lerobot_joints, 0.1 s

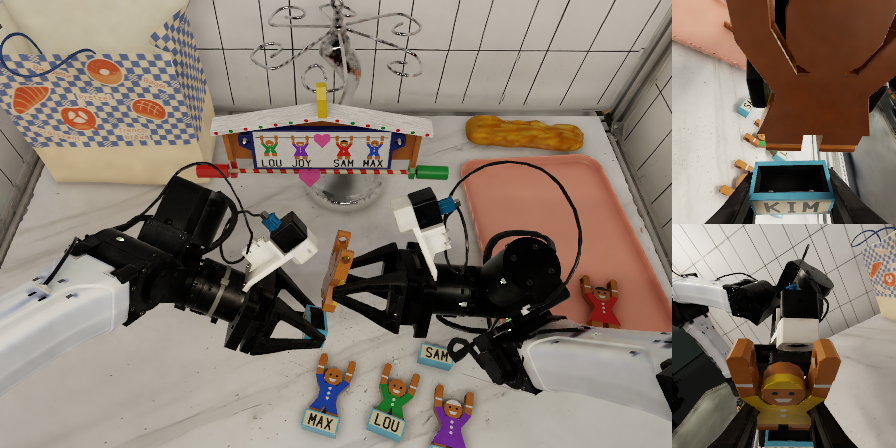R joints 27 94 32 74 -61 41, 251 -10 229, 2 99 10, 86 3 -50, 39. L joints -26 88 56 -31 61 23, 224 27 172, -19 -89 -42, -84 -7 53, 47. Camera 4 5 714, 56 -1 -83, -1 -100 1
{"right_j1.pos": 27.0, "right_j2.pos": 94.0, "right_j3.pos": 32.2, "right_j4.pos": 74.0, "right_j5.pos": -61.1, "right_j6.pos": 40.9, "right_grip.pos": 42, "left_j1.pos": -26.4, "left_j2.pos": 87.6, "left_j3.pos": 56.4, "left_j4.pos": -30.5, "left_j5.pos": 61.4, "left_j6.pos": 22.5, "left_grip.pos": 51}

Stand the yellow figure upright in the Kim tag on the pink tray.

{"right_j1.pos": 27.2, "right_j2.pos": 94.1, "right_j3.pos": 32.2, "right_j4.pos": 73.7, "right_j5.pos": -61.2, "right_j6.pos": 41.0, "right_grip.pos": 0, "left_j1.pos": -26.8, "left_j2.pos": 87.1, "left_j3.pos": 57.5, "left_j4.pos": -29.8, "left_j5.pos": 62.9, "left_j6.pos": 22.5, "left_grip.pos": 3}
